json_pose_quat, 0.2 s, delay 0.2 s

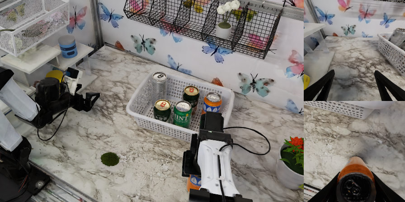R 248 -209 94, 28 14 -95, 40 -92 -2, 65. L 352 303 100, 96 -7 -26, -7 -100 4, 93. Camera -229 -328 823, 62 37 -69, 51 -86 0
{"right": {"position": [0.248, -0.209, 0.094], "rotation": [0.040, -0.967, -0.198, -0.155], "gripper": 0.065}, "left": {"position": [0.352, 0.303, 0.100], "rotation": [0.035, 0.795, -0.015, 0.606], "gripper": 0.093}}

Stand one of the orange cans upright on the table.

{"right": {"position": [0.261, -0.206, 0.097], "rotation": [0.040, -0.961, -0.180, -0.204], "gripper": 0.051}}
